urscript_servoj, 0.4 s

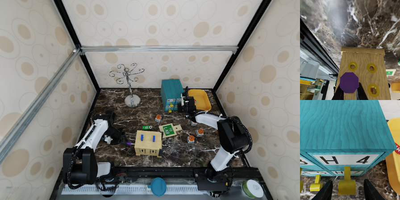R joints 19 101 57 6 11 8, 463 -177 114, 80 8 -60, 9 -100 0, 47. L joints -2 74 50 -74 31 -85, 161 217 119, -13 -51 -85, 99 -9 -10, 17. Camera -137 68 883, 65 0 -76, 0 -100 1
servoj([0.3358, 1.7545, 0.9985, 0.1100, 0.1959, 0.1461]) # right
rq_move(127) # right
servoj([-0.0308, 1.2977, 0.8701, -1.2965, 0.5327, -1.4876]) # left
rq_move(207) # left

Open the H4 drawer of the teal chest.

servoj([0.3371, 1.7556, 0.9914, 0.1186, 0.2019, 0.1405]) # right
rq_move(157) # right
rq_move(255) # left
